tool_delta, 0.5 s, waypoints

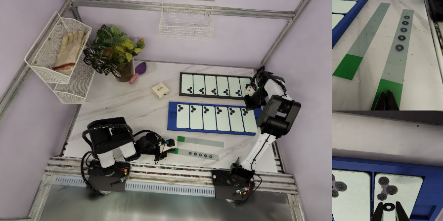R 493 861 507, 0 100 0, 100 0 6, 14. L 57 906 272, 87 49 10, 11 1 -99, 2. Camera 919, 2 87 49, 100 -2 0

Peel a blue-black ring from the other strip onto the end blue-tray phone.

R500502498501500500493 L494501500499497499501
